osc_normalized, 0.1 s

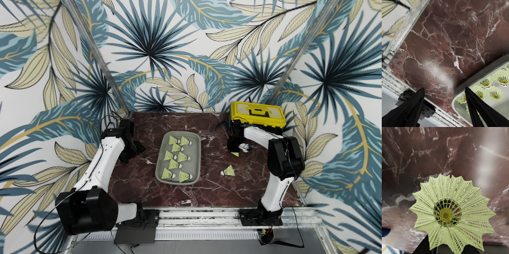R 373 -215 28, 5 14 -99, -98 17 -3, 24. L 261 344 159, 12 11 -99, 70 -72 0, 74. Camera -43 58 798, 62 -2 -78, -1 -100 2

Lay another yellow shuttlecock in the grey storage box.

[-0.005, -0.001, 0.080, -0.003, 0.000, 0.012, 0.74, 0.000, 0.000, 0.000, 0.000, 0.000, 0.000, -0.56]
